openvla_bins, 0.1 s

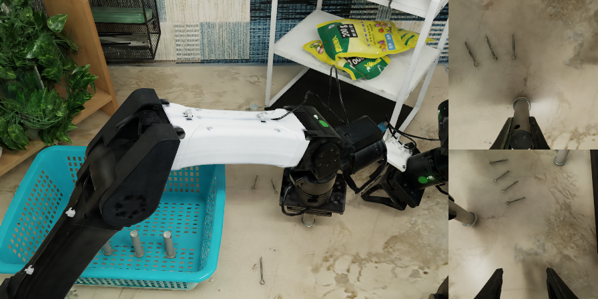R 274 67 834, -55 31 78, 51 -62 60, 50. L 153 100 805, 12 41 90, 98 12 -19, 19. Camera 713, -2 -69 -72

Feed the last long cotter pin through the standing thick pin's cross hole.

128 128 128 128 128 128 137 128 129 129 128 127 128 0
